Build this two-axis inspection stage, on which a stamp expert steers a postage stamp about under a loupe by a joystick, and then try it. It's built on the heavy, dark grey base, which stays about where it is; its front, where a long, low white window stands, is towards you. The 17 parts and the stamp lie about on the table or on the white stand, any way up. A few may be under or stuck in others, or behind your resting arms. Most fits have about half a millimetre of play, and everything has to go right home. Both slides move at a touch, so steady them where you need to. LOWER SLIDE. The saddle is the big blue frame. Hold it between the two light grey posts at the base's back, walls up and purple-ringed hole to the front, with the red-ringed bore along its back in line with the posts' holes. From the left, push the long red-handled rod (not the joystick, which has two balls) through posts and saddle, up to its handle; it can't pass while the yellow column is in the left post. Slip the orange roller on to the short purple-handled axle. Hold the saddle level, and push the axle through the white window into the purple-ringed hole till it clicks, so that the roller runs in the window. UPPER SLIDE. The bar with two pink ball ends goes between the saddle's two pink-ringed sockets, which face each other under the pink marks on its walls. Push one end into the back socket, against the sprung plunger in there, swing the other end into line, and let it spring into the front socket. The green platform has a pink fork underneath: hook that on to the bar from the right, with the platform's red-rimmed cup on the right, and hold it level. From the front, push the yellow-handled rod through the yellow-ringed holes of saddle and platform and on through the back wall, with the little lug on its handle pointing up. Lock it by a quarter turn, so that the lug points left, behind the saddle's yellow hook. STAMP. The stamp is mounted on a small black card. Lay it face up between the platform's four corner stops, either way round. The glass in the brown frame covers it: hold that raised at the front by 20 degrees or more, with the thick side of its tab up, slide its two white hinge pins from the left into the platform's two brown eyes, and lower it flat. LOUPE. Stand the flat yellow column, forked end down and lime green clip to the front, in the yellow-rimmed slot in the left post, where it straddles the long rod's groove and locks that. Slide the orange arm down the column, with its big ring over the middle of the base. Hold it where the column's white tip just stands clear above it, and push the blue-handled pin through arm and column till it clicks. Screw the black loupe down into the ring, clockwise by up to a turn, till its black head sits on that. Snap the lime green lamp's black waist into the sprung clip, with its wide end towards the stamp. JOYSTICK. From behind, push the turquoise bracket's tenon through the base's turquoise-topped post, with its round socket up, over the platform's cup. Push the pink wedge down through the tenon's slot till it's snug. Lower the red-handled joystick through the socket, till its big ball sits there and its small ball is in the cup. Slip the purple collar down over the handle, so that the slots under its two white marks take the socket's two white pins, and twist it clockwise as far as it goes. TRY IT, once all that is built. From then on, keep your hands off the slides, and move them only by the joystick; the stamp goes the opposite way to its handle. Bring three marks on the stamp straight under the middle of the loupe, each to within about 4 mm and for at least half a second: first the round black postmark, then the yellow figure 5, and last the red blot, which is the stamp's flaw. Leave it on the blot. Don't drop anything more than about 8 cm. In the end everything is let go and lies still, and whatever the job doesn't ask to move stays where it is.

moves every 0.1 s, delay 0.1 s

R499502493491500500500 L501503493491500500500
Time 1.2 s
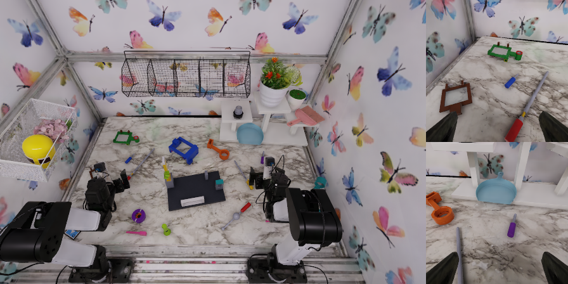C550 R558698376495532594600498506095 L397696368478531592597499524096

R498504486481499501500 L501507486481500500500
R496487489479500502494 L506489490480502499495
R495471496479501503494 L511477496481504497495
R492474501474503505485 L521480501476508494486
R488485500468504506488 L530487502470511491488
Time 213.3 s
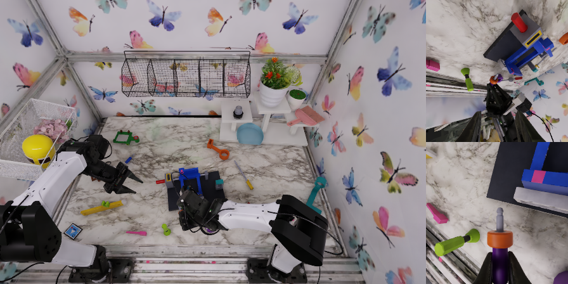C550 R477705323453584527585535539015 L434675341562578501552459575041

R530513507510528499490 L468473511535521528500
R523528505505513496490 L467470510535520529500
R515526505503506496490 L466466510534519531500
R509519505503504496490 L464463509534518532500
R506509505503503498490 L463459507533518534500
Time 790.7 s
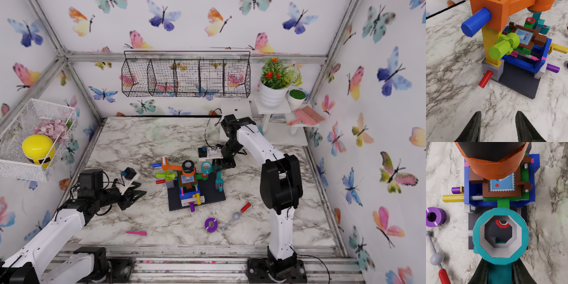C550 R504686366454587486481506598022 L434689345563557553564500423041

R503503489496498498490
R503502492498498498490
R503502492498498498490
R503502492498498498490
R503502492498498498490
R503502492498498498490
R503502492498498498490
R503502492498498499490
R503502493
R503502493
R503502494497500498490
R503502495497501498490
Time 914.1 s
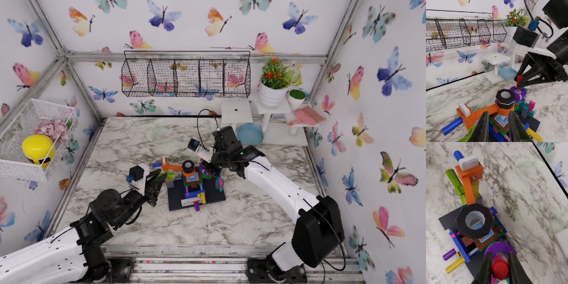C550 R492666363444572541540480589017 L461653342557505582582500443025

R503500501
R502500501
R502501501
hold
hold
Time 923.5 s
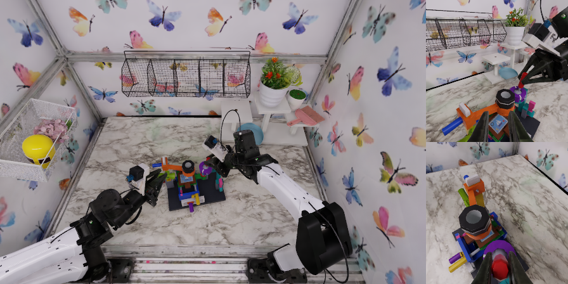C550 R497666363423553536541498591017 L461653342557505582582500443025

R505499503
R504499503
R503499503
R502499502
R502499502
R502499502
R502499502
R501499502
R501499502
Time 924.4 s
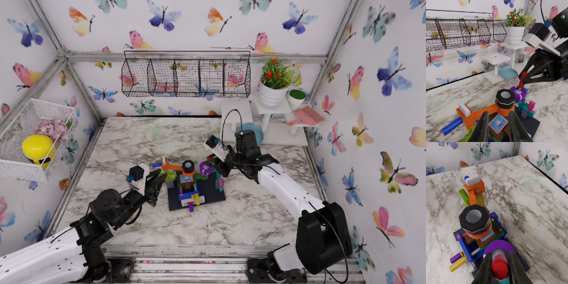C550 R497666363422552535541500591017 L461653342557505582582500443025

R501499502
R501499502
R501499502
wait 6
R502500502500500501500
R503501502499500503500
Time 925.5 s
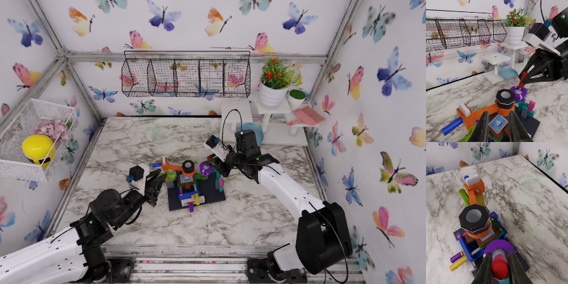C550 R497666363422553535541500591017 L461653342557505582582500443025

R503500502499500503500
R502501501499500503500
R500502500
R499502500
R499502500
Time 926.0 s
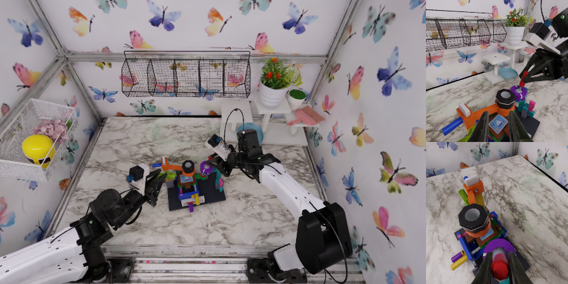C550 R499665363422552535542502591017 L461653342557505582582500443025

R499502500
R499502500
R499502500
R499502500
hold
hold
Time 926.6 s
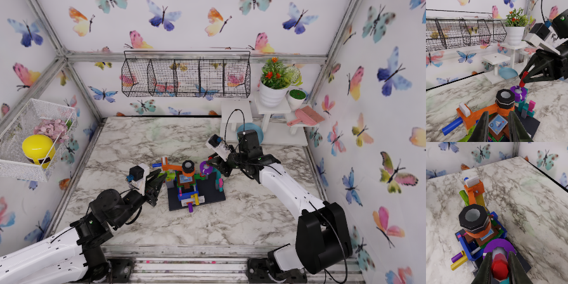C550 R498666363421551534541503591017 L461653342557505582582500443025

hold
hold
R500501500500500500533
R500501500500500500533
R499497502501500500518
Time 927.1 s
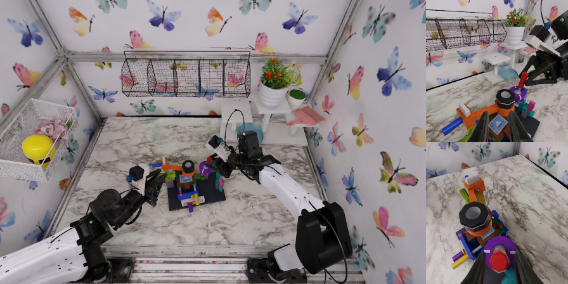C550 R499667362421552533541505591040 L461653342557505582582500443025

R498491506504500501500
R498490506504500501500
R498490506505500501500
R498490506505500501500
R498490506504500501500
R499492505503500501500
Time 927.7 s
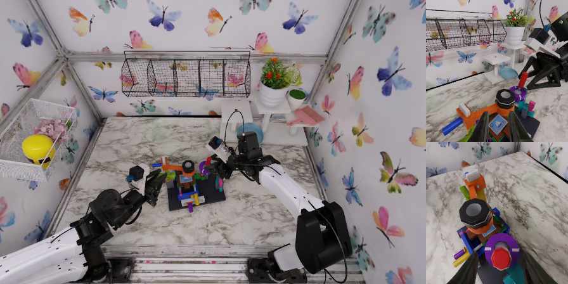C550 R499668362421553533541506591049 L461653342557505582582500443025

R499496503
hold
hold
R501502499
R501502499
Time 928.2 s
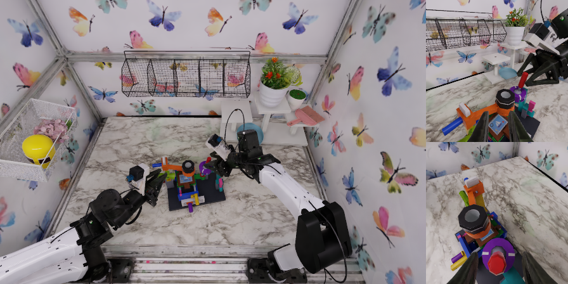C550 R498666364421551534541503591049 L461653342557505582582500443025

R500502499
R500502499
R500502499
R501502499
R500502499
R500502499
R500502499
R501502499
R501502499
hold
hold
R500502499
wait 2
R508499489498497499500
R515498481497495499500
R515496480497495499500
R519486481499496500500
R522479481501497500500
R524474489504500501500
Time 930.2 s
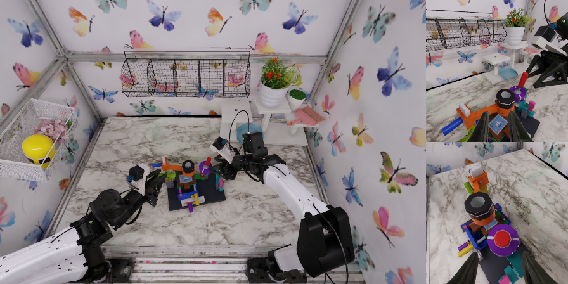C550 R504667360421554530540507592049 L461653342557505582582500443025

R522469497506502502500
R512472499506501502500
R505477499505500502500
R500483497504499502500
R500484497504499502500
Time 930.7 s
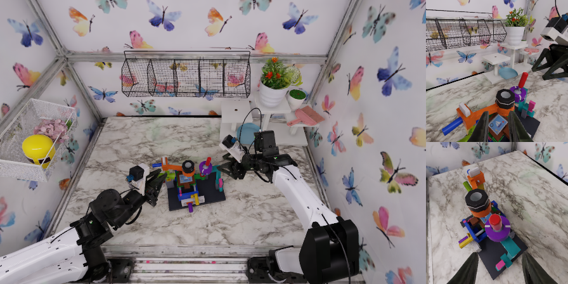C550 R510663359422553533543506590049 L461653342557505582582500443025

R500484498504499502500
R500484498504499502500
R500486499504499501500
R500490500503499501500
R500495500
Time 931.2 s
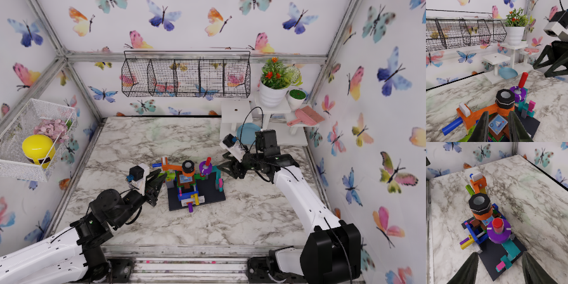C550 R510660358421552534542505591049 L461653342557505582582500443025

hold
hold
hold
hold
hold
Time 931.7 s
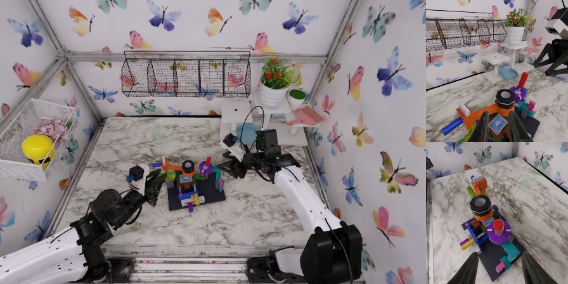C550 R510659358421551534541504591049 L461653342557505582582500443025

hold
hold
hold
hold
hold
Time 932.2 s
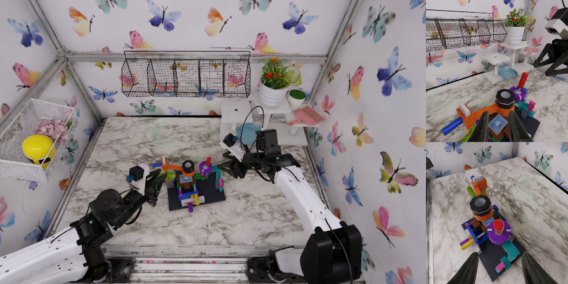C550 R510659358421551534541504591049 L461653342557505582582500443025

hold
hold
hold
hold
hold
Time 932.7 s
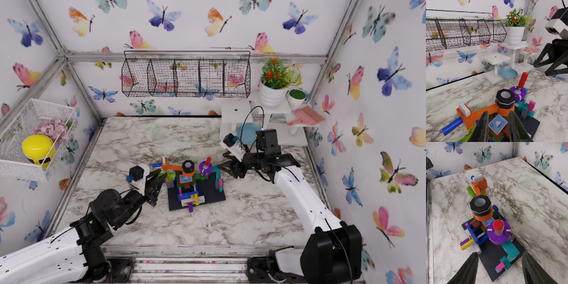C550 R510659358421551534541504591049 L461653342557505582582500443025

done
